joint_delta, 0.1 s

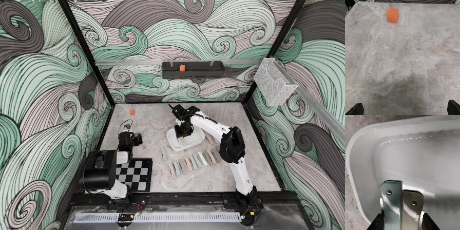R joints 40 127 116 -70 -6 25, 348 8 103, 5 17 -98, 26 -95 -15, 42. L joints 4 89 24 34 -3 -3, 379 332 63, 85 9 -52, 11 -99 2, 93. Camera -125 58 876, 64 0 -76, -1 -100 -1

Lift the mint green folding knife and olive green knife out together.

R501470503473501500458
